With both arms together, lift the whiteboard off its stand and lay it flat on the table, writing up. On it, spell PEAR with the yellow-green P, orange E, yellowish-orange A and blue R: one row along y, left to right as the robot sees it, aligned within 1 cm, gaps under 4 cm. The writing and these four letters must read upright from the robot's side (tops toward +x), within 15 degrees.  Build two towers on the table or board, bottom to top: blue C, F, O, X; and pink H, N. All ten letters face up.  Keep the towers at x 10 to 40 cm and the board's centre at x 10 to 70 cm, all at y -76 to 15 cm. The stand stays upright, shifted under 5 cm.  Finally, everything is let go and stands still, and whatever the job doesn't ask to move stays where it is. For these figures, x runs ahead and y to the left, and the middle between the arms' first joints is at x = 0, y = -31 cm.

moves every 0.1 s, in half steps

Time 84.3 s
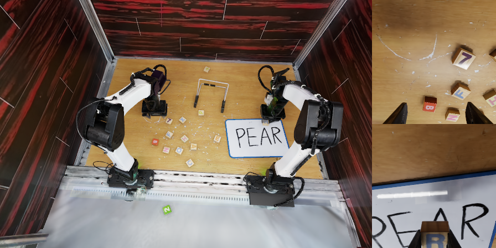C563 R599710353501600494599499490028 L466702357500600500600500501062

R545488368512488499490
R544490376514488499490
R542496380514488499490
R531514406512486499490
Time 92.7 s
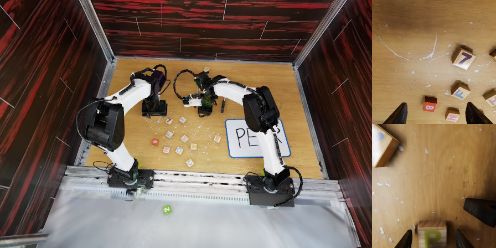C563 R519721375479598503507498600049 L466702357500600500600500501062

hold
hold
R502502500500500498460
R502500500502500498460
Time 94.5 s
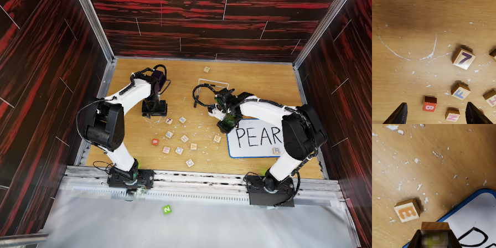C563 R548711343494600505574501568029 L466702357500600500600500501062

R612482416522632507490
R612486416522628507490
R595506435520608507490
R578524450518590505490
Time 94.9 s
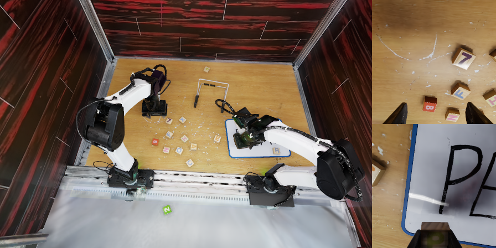C563 R565712326499599515598499518029 L466702357500600500600500501062

R549532480512562503490
R524530503512538501490
R503514524514522503490
R497508528514512503490
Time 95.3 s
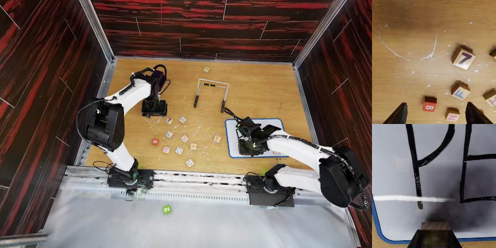C563 R570719322502599515600498499029 L466702357500600500600500501062

R497502526512508501490
R499500522512506501490
R501498520510504500490
R501498518510504500490
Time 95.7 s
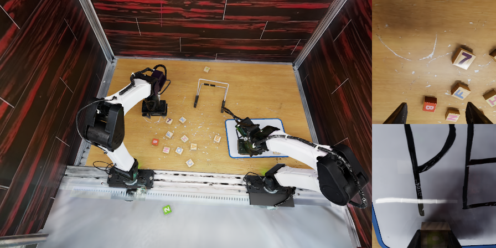C563 R570720323501599517600499497029 L466702357500600500600500501062

R503496516508502500490
R503496514508502500490
R505496514508502500490
R503496512508502500490
R503496512506502500490
R503496512506502500490
R503496512506502500490
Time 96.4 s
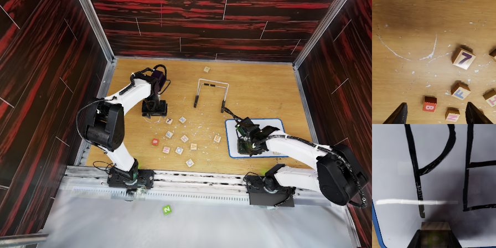C563 R569720323501598518600500497029 L466702357500600500600500501062

R502496510506502500490
R502496508
R502496506
R502496504
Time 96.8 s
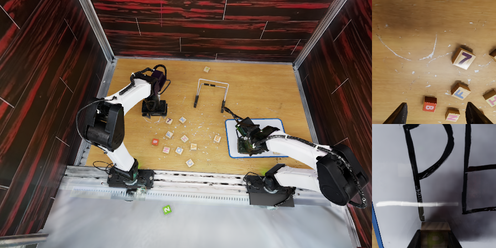C563 R570720324501598520600499496029 L466702357500600500600500501062

R502496502
R500496502
hold
hold
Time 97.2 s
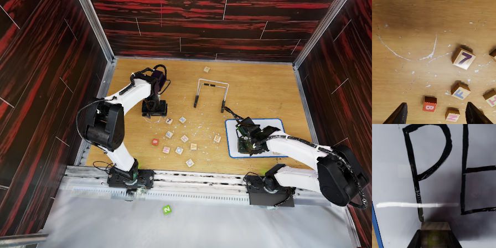C563 R570720325501598521600500496029 L466702357500600500600500501062

hold
R500498498500500498521
R500498500500500500521
R500498500500500500519
hold
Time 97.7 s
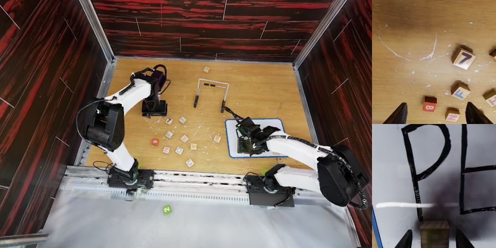C563 R570720324502598520600499495049 L466702357500600500600500501062

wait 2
R498482500
R498466500
R478436509498482498500
R461414518494464494500
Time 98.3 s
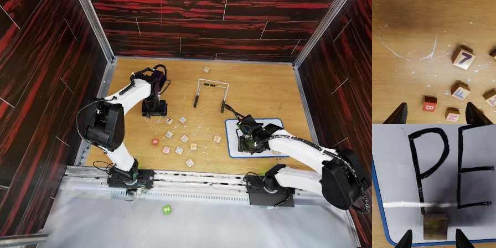C563 R569713326501598521600499498049 L466702357500600500600500501062

R435436525487432489500
R419474524479408483500
R415512518475390479518
R411520518473382483518
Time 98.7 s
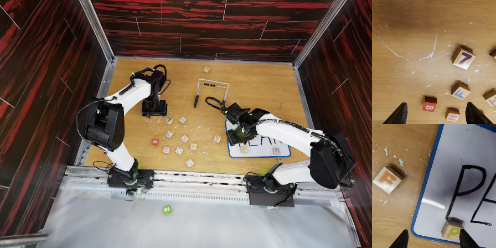C563 R556708332502599514592492539062 L466702357500600500600500501062

R405518525478382491510
R401520529480382495500
R417534520482396499500
R433546513482410499500
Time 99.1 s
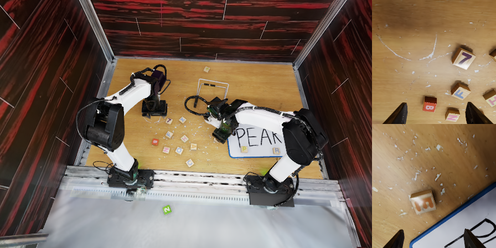C563 R543712338503600507559493580067 L466702357500600500600500501062

R458546502486440501500
R470540500490462504500
R480532497494480506500
R484532495494488506500
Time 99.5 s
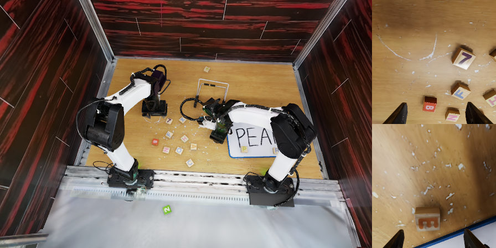C563 R540716339502600505544495589067 L466702357500600500600500501062

R488536491492492504500
R493538486492494502500
R493534484492494502500
R493528486492494502500
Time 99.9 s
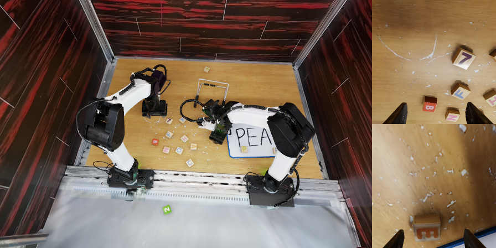C563 R539719339501600505543495590067 L466702357500600500600500501062

R493524486492494502500
R495522484492496500500
R495520484490496500500
R497518482490496500500
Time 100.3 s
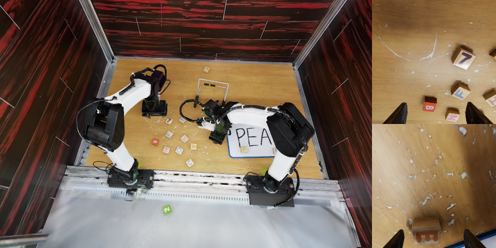C563 R539720340501600505543495590067 L466702357500600500600500501062

R497518484490496500500
R497514486492496500500
R498510490494498502500
R498504492
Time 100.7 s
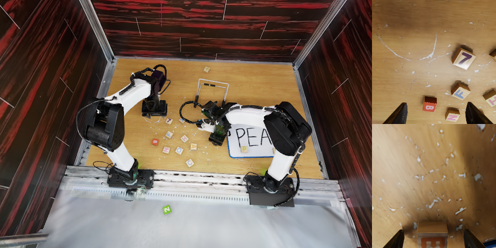C563 R539722338501600502541498591067 L466702357500600500600500501062

hold
hold
hold
hold
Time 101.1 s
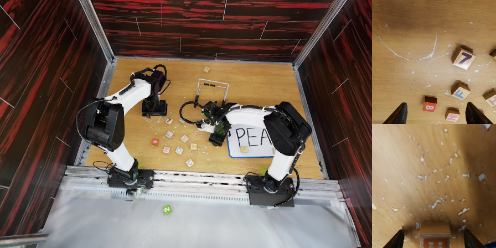C563 R539722337500600501541499591067 L466702357500600500600500501062

R500500502502500500460
R500500502502500500460
R500500502502500500460
R502500502502500498470
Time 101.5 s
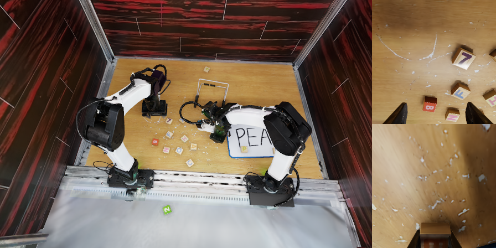C563 R539722338500600501541499591029 L466702357500600500600500501062

R502500502502500498471
R502500502502500498471
R502500502500500498471
R502478502
R502456500
R536426490500492500490
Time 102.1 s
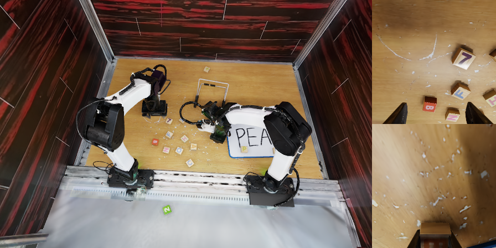C563 R539721337502600500541499591029 L466702357500600500600500501062

R567398483502484502490
R619414468504470502490
R662450452502462498490
R683492435496452492490
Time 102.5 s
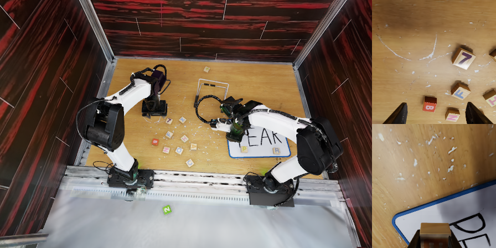C563 R557710332499600504531497595029 L466702357500600500600500501062

R677506435494446492490
R642518453498448496490
R610532462500450498490
R561538477500460498490
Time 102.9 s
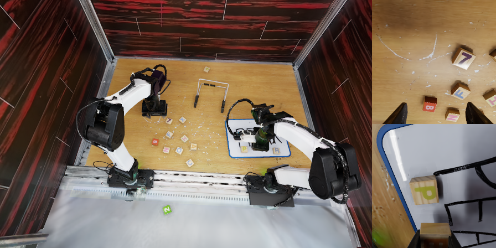C563 R580713325501600501517499598029 L466702357500600500600500501062

R526538493502470500490
R504524510506480502490
R501518514504490502490
R499512510504494502490
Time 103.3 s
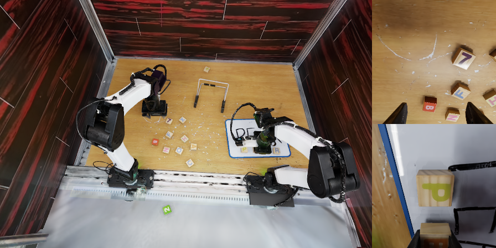C563 R583719323501600501504499600029 L466702357500600500600500501062

R500510506
R500508502
R500506502
hold
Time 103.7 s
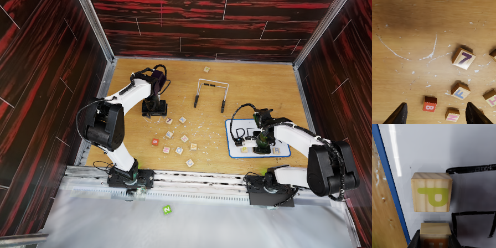C563 R583720324501600502503497600029 L466702357500600500600500501062

hold
hold
hold
hold
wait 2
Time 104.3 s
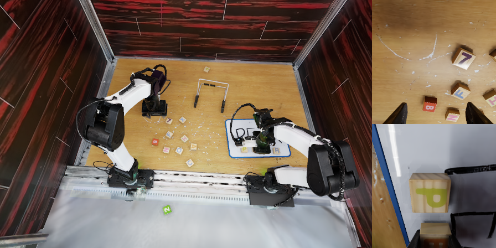C563 R583720324501600503503497600029 L466702357500600500600500501062

hold
hold
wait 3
R500500498498500500521
R500500498498500500521
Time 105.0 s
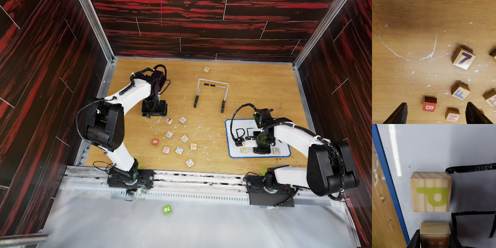C563 R583720324501600502504498600039 L466702357500600500600500501062

R500500498498500500519
hold
hold
hold
R500480502
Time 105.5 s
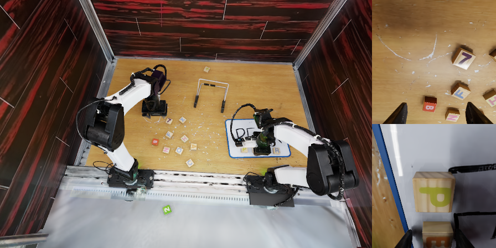C563 R583720323501600501504499600049 L466702357500600500600500501062

R500462502
R478430507502512500500
R459406512506524502500
R424422508504544502500
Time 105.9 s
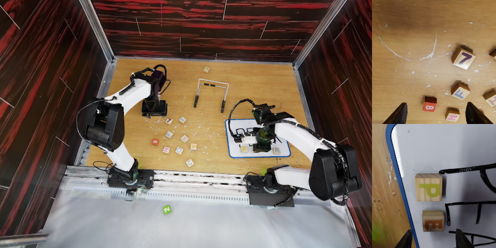C563 R579711325500600503507497600049 L466702357500600500600500501062

R406452497500562500500
R391482491496580500506
R388494500496594500506
R382494512502606502500
